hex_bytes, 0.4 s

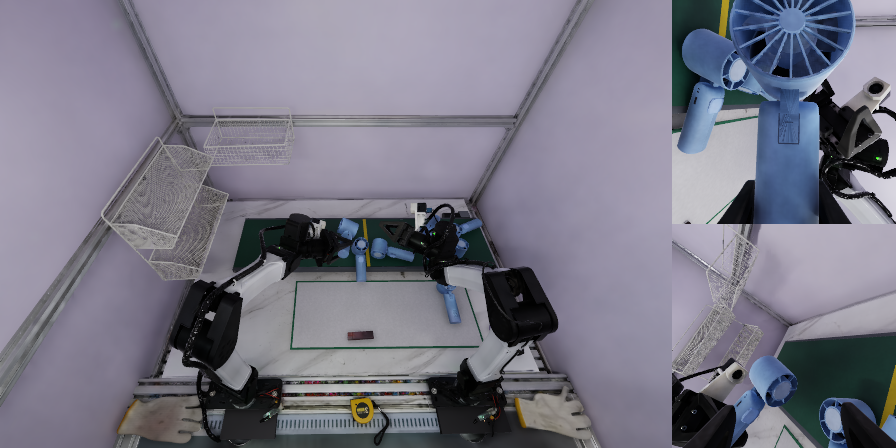R 168 689 550, -80 7 59, 41 78 46, 73. L 36 699 477, 86 40 31, 36 -92 16, 34. Camera 894, 1 78 63, 100 -1 0

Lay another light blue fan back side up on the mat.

7D88EE7396D467450A4D3689695775B069159E6C4C
